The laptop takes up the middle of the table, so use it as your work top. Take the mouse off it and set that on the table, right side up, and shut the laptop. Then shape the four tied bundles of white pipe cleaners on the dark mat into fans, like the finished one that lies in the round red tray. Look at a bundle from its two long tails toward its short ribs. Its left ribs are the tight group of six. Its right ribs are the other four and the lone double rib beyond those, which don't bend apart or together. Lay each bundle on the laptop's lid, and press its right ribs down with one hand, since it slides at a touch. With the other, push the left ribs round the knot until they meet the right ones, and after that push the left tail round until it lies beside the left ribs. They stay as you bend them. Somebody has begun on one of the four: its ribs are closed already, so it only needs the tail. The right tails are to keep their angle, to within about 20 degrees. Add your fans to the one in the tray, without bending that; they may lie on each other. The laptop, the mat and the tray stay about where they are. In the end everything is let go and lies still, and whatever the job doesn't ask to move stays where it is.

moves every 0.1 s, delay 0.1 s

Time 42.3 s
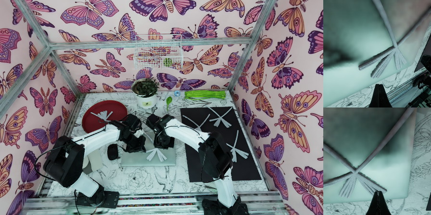C551 R500707341499600498599501486000 L474706336548587490587452501000

R509503500501515500500 L506499507496511491500
R508503501501511499500 L505497502497508491500
R508503500501512499500 L505497502496508491500
R509503500501514499500 L505497503495509491500
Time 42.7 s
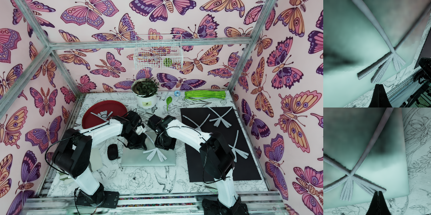C551 R501707340498600498596501474000 L475707339551585484585448495000

R510504498500517499500 L505499506494510491500
R510503499500515499500 L504499504494508491500
R508502500501511499500 L503497499495506492500
R507501501502507499500 L503495496496504493500
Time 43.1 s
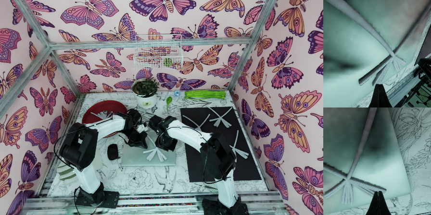C551 R502708340498600497592501461000 L475709342552582476583445491000

R506501502502504499500 L504494497497502494500
R506501502502502499500 L504494499498501494500
R506501502 L504495499498500494500
R505501502 L504496500498500495500
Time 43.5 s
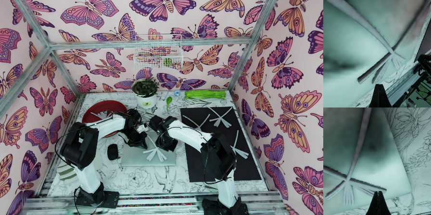C551 R502708340498600498591501458000 L476708341553581474581443489000

R504500502 L503498500499500497500
R503500503 L502499500
R502500502
hold
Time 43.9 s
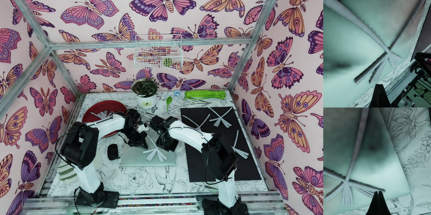C551 R503708340498600498590501457000 L476707341556578473579440490000

hold
hold
hold
hold
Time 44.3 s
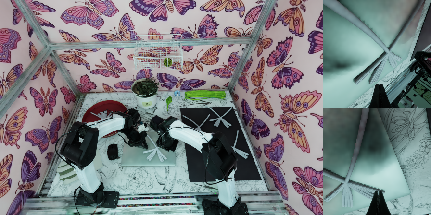C551 R504708340499600499590501457000 L477707341556578473579440490000

R500503499 L500510498
R501506498 L500519496500498500500
R501508497 L500525496
R501508497 L499527495
R500511499 L501524499
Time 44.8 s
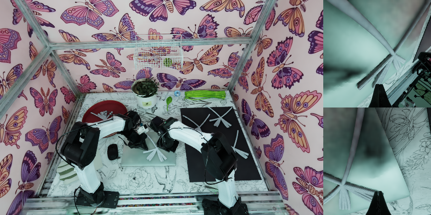C551 R504710339500600498590500457000 L476711340556578473579440490000

R499514501 L501522499
R498516502 L501517499
R497517502 L500514498
R497515500 L498514497
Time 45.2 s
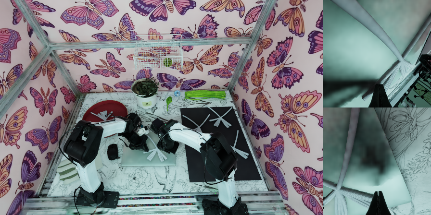C551 R505713339499600499590501457000 L477715340558577474578438490000

R497513498 L497514496499500503500
R496510494 L496514496499499504500
R494509491 L495514495499499504500
R489508485 L495514495498499504500
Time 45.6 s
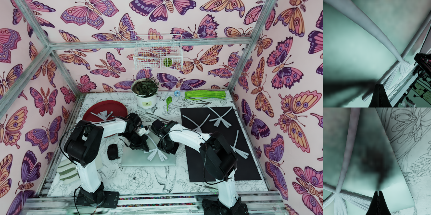C551 R504715339498600500590501457000 L478715341559576474577437490000

R483507480 L495513495498500504500
R479506480 L494513495498500505500
R477507481 L494512496498500505500
R476507485 L494512496498500505500
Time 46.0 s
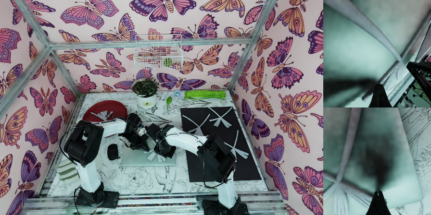C551 R500715334498600500591502458000 L478715341560576474576436490000

R473507489 L494512496498499505500
R476508493 L494512496498500505500
R482509494497502498500 L493512496499500505500
R492508495497502497500 L493512496499500505500
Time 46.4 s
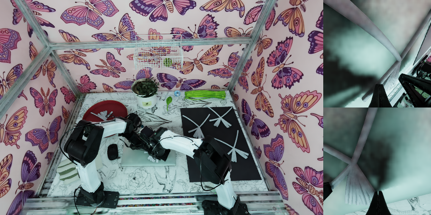C551 R492715331496600502591504458000 L478715341560575474576436491000

R496507496497501497500 L493512496499500505500
R503495497497500497500 L494512496499500505500
R509483498497500497500 L494512496499500505500
R509483510498500499500 L493512496499500506500
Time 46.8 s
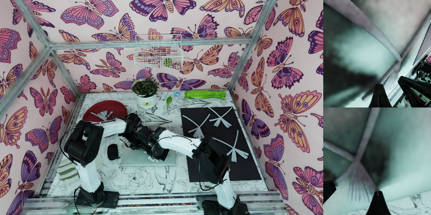C551 R491714331497600501590503456000 L478715341560575474576436491000

R509486522499499501500 L493512496499499506500
R507488535500499503500 L493512496499499505500
R505492540500498503500 L493512496499500505500
R503499540499496502500 L493512496499500506500
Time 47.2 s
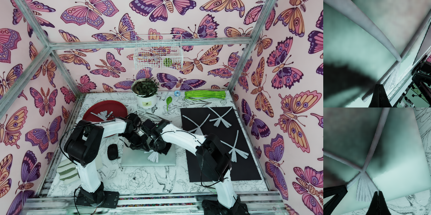C551 R494708340495600503588506454000 L478715341561575474576436491000

R502508538498495501500 L493512496499500506500
R503515536496495501500 L493512496499500506500
R503515535496495501500 L492512496499500506500
R501513529497495502500 L493512496499500506500
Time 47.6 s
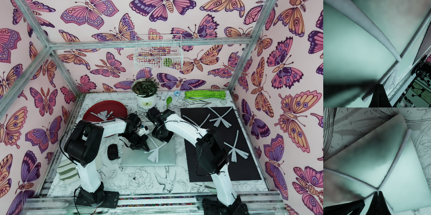C551 R496706355492599507588510453000 L478715341561575474576435491000

R499512522497494503500 L493512496499500506500
R500520509496495501500 L493512496499500506500
R499528501496495501500 L493512496499500506500
R497532495495496500500 L492512496499500506500
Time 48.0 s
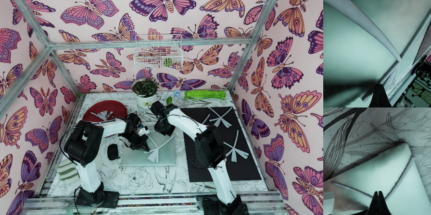C551 R498707364490599508588512454000 L478715341561575474576435491000

R496534494495496500500 L492512496499500506500
R496527497496497500500 L493512496499500506500
R497524497497497501500 L493512496499500506500
R502521493496497500500 L492512496499500506500
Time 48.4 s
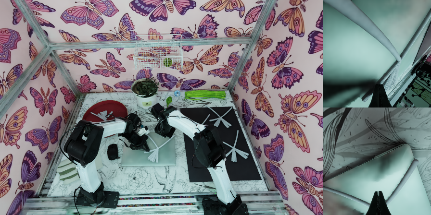C551 R499712363491599506589511455000 L478715341561575474576435491000

R506519490496497499500 L493512496499500506500
R511512485496498498500 L493512496499500506500
R513506482497498498500 L492512496499500506500
R514501477498498498500 L492512496499500506500
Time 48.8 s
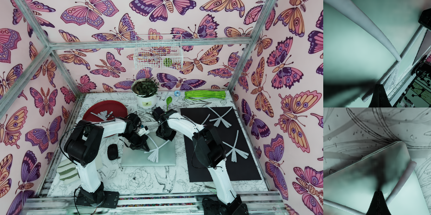C551 R501717359493600503589507455000 L478715341561575474576435491000

R515502474497498497500 L492512496499500506500
R511502472498498497500 L493512496499500506500
R507502472498499496500 L493512496499500506500
R500501469498499497500 L492512496499500506500
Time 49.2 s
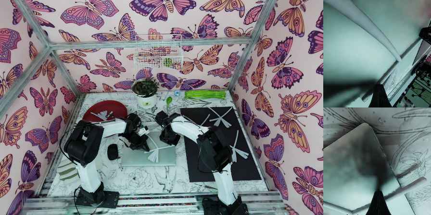C551 R507717351497600500590503456000 L478715341561575474576435491000

R495501468 L492512496499500506500
R491501467 L493512496499500506500
R488501469 L493512496499500506500
R483501472 L493512496499500506500
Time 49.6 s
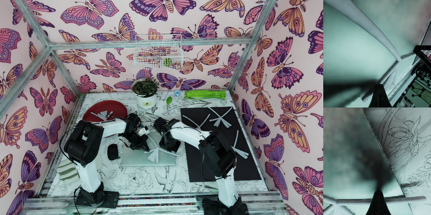C551 R507717341499600499590500457000 L478715341561575474576435491000

R480502474 L493512496499500506500
R476502477 L493512497499500506500
R474502479 L493512496499500506500
R477502485 L492512496499500506500
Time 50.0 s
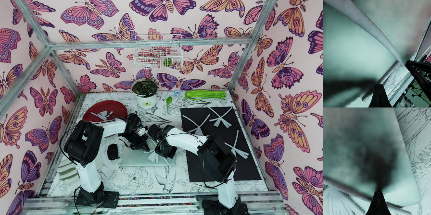C551 R501717333499600499591501458000 L478715341561575474576435491000

R481502491 L493512497499500506500
R487502497 L493512496499500506500
R492503499 L493512496499500506500
R502500501 L493512496499500506500
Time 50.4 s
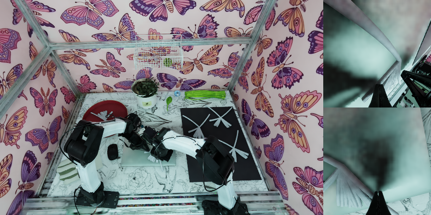C551 R496715331497600501590503457000 L478715341561575474576435491000

R510495503 L492512496499500506500
R510496502498499498500 L493512496499500506500
R510490503 L493512496499500506500
R508485502 L493512496499500506500
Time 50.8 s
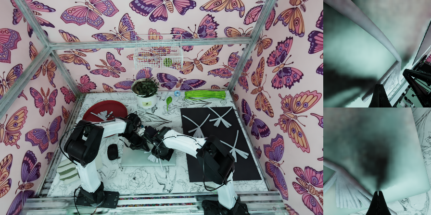C551 R498715332498600500589502455000 L478715341561575474576435491000

R507482501 L492512496499500506500
R504481501 L493512497499500506500
R503483501 L493512496499500506500
R503486501 L493512496499500506500
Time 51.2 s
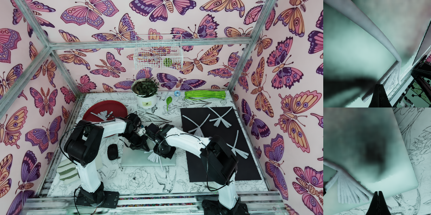C551 R500711332498600500589501455000 L478715341561575474576435491000

R503487501 L493512496499500506500
R504487501 L493512496499500506500
R503487501 L492512496499500506500
R502489501 L492512496499500506500
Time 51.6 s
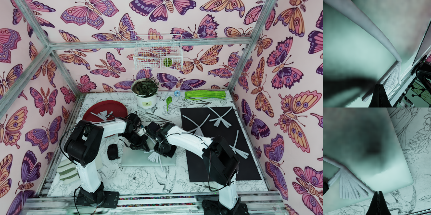C551 R501708333499600499590501456000 L478715341561575474576435491000

R500492500 L493512496499500506500
R499494500 L493512496499500506500
R499495500 L492512496499500506500
R499495500 L492512496499500506500
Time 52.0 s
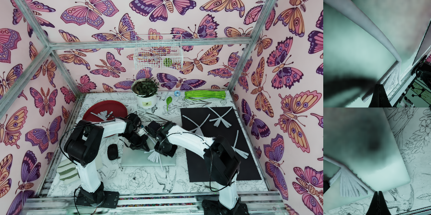C551 R501707333499600499590501456000 L478715341561575474576435491000

R498495500 L493512496499500506500
R498496500 L493512496499500506500
R499498500 L492512496499500506500
L493512496499500506500
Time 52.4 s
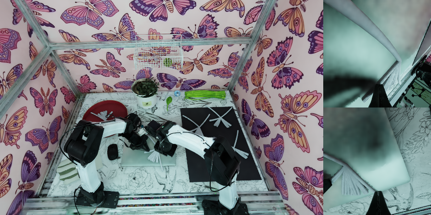C551 R501706333499600500590501457000 L478715341561575474576435491000

L493512496499500506500
L492512496499500506500
L492512496499500506500
L493512496499500506500
R507499506500502500525 L492502496499500506500
R514498513500504499525 L492492496499500506500
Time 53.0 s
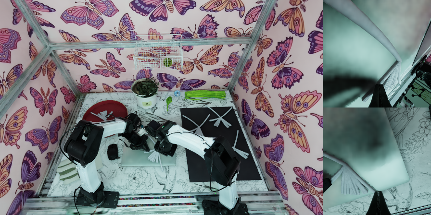C551 R501706333499600499590501457005 L478715341561575474576435491000

R523497521501505499518 L493477497500500506500
R528495526501504499500 L493463497500500506500
R521496519 L495462498500500504500
R522495520502501499500 L501465501503496504525
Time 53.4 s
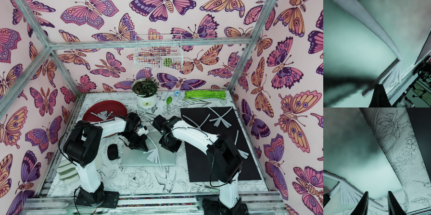C551 R509705340499600499587500451027 L476713340556578473580440492000

R525496522502501499500 L504472502504492507525
R530496527502502498500 L507476504506488510518
R534495532503503498500 L509476507507486511500
R535497532503503498500 L510477511508484511500
